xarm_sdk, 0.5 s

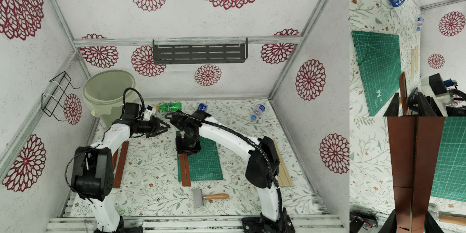R 288 13 141, -2 19 -98, -1 -98 -19, 36. L 407 86 185, 18 -89 -43, -6 -44 89, 25. Camera -104 68 878, 64 -3 -77, -7 -100 -2
right.set_servo_cartesian([288.0, 12.7, 140.8, -168.8, 1.2, -0.2])
right.set_gripper_position(326)
left.set_servo_cartesian([407.0, 85.8, 185.4, 115.5, -7.8, 7.7])
left.set_gripper_position(225)

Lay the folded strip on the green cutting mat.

right.set_servo_cartesian([333.6, -14.1, 92.8, -178.5, -0.2, -0.8])
right.set_gripper_position(276)
left.set_servo_cartesian([444.8, 100.8, 128.9, 133.1, -1.0, -0.1])
